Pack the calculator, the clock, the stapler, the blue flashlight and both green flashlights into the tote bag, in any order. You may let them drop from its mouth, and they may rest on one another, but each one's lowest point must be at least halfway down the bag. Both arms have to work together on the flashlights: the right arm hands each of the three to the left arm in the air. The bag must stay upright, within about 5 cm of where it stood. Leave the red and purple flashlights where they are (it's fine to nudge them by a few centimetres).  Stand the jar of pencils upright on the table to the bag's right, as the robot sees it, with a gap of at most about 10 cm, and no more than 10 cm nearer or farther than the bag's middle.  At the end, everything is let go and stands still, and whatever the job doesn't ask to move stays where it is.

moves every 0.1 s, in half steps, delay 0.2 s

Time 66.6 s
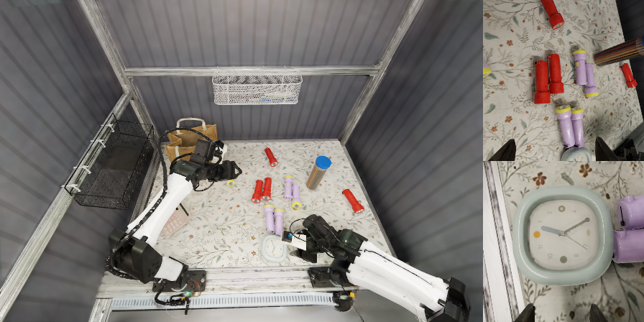C551 R548708308449585511521500598039 L492662364560570540580443479061

L541524447484512480500
L542528442484514480500
L544540429481516478500
L536528444484514482500
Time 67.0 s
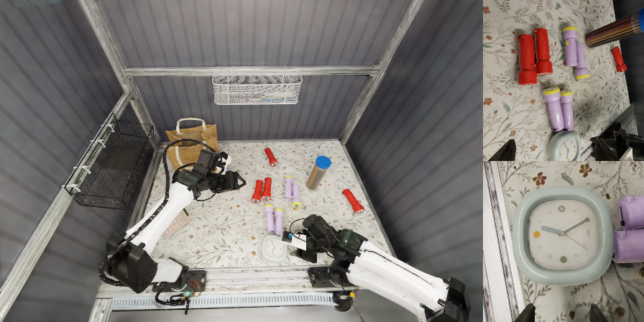C551 R548708308449585511521500598039 L497668355567568530574436481061

L533528447484514480500
L532530445484514480500
L534544430481516478500
L531532443484514482500
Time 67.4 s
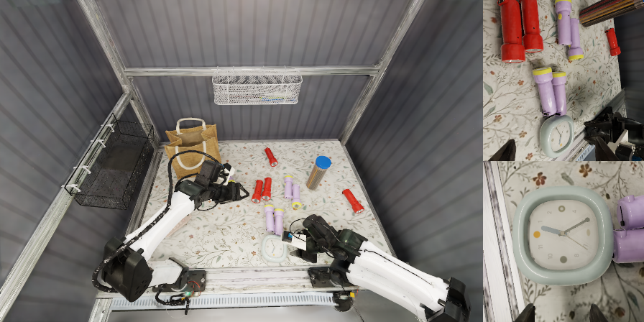C551 R548708308449585511521500598039 L500675346572566521569430482061

L528530446484514482500
L528532446484514480500
L526546432480516481500
L521536444483514484500
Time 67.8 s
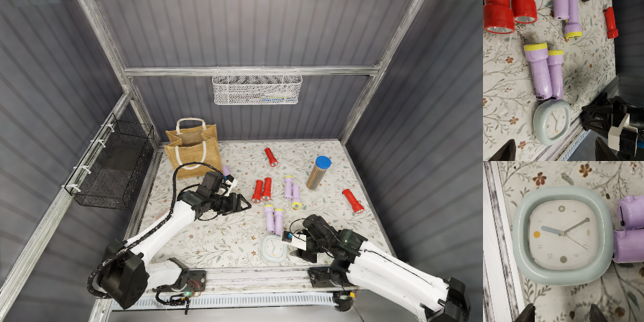C551 R548708308449585511521500598039 L502682337577563512564424485061

L522532446485514484500
L521532444486514481500
L520546432482516480500
L517534445483514484500
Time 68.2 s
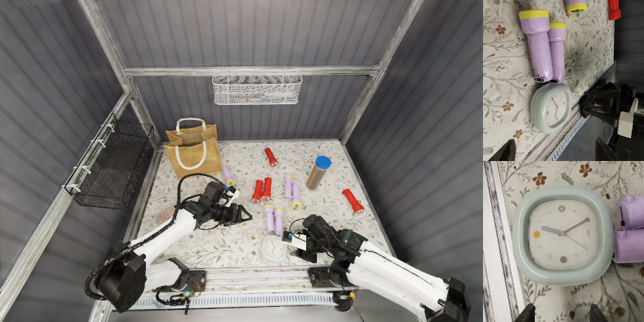C551 R548708308449585511521500598039 L503691328580559502559420488061

L525532451485512484500
L531532458487512483500
L532542451485512484500
L526540459484510488500
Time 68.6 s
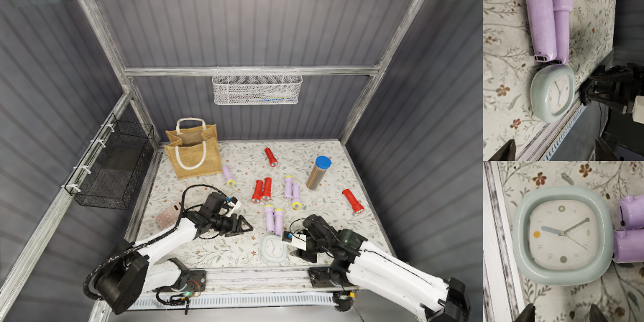C551 R548708308449585511521500598039 L505698320583555494554417490060

L532528474490508488500
L535516486495506489500
L535516490495504491500
L526516490496502495500
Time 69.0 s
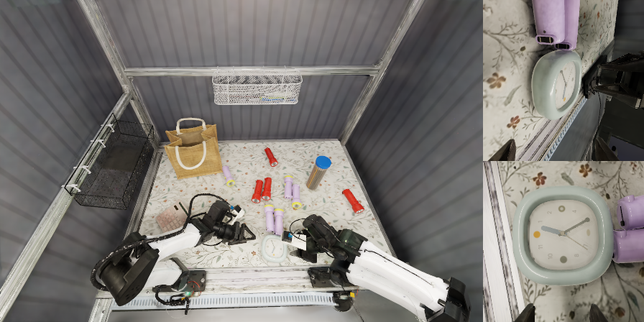C551 R548708308449585511521500598039 L509705315585552489551415493060

L523516491
L519518493
L517520493
L515524494
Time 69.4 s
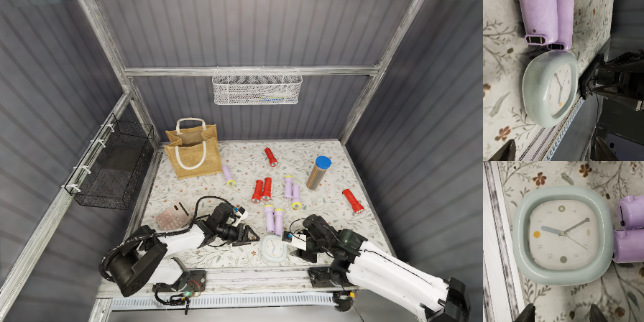C551 R548708308449585511521500598039 L512706314586550488549413492060

L512522492
L508518493
L506514492
L504512493
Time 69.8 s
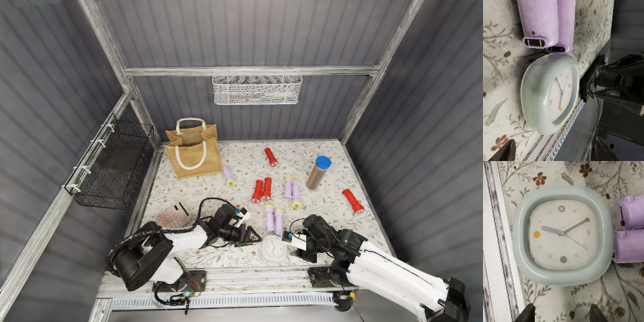C551 R548708308449585511521500598039 L514707314586550489549413492060

L502514491494502502500
L502516491494502502500
L500516492494502502500
L500512492494502502500
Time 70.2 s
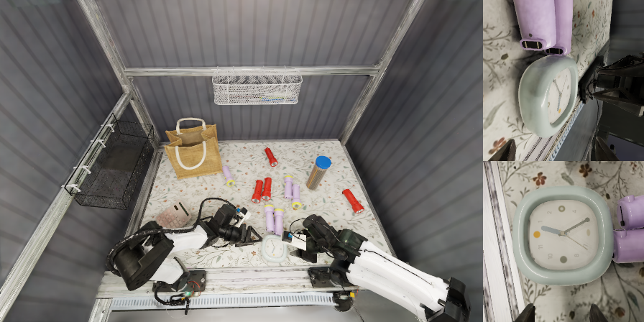C551 R548708308449585511521500598039 L514707315586549489549413492060

L500504494
L503500495
L501500496
hold
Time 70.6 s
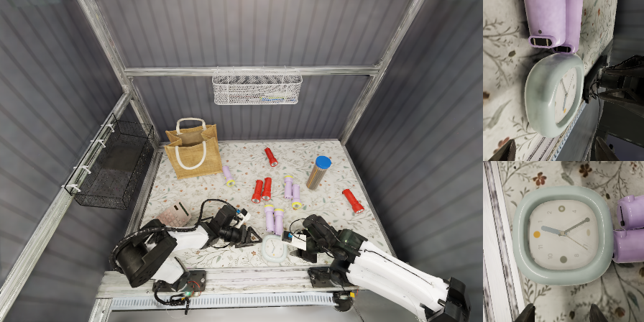C551 R548708308449585511521500598039 L514709314586550488549413494060

hold
hold
hold
hold
